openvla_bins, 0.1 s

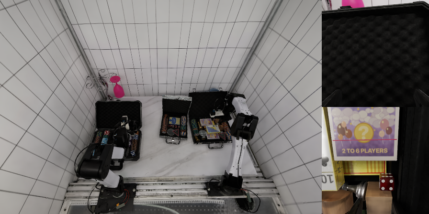R 452 103 1013, -22 66 72, -5 -74 67, 37. L -238 111 918, -11 -60 79, 99 -3 11, 93. Camera 888, -1 -64 -77

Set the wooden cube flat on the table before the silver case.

128 128 128 128 128 127 99 128 128 128 128 128 128 255
